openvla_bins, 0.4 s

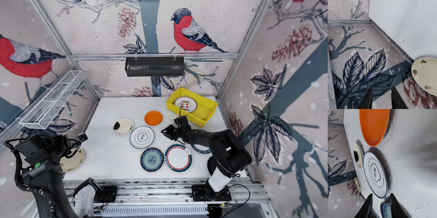R -1 164 796, -75 13 65, 54 68 49, 27. L -500 154 597, -35 -20 91, 24 92 30, 28. Camera 795, -1 -64 -77

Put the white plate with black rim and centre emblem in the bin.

114 142 126 128 124 126 75 128 128 128 128 128 128 77
